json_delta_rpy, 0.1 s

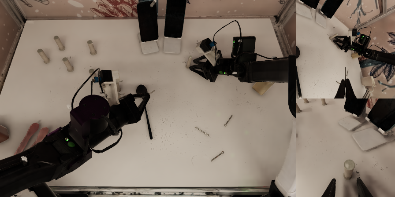R 482 -140 33, 41 76 -50, 88 -48 -1, 34. L 271 43 181, 68 -67 -30, -19 -55 81, 2. Camera 9 30 700, 44 1 -90, 1 -100 -1

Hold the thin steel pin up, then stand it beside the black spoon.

{"right": {"position": {"x": 2.1, "y": 3.1, "z": -0.1}, "grip": 0.38}, "left": {"position": {"x": 0.3, "y": -0.1, "z": 0.4}, "grip": 0.00}}
